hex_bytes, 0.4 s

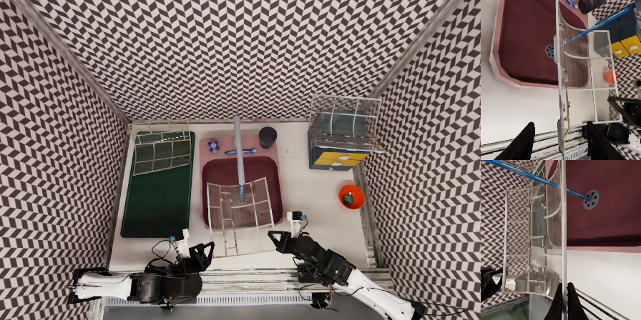R 109 950 60, -72 54 42, 60 80 1, 2. L -122 905 18, 48 62 62, 74 -66 9, 51. Camera 1150, 0 94 35, 100 0 0

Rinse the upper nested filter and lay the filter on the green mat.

8027FD7FB8027F27F8FFF7F47FC9DE83785A7EB724
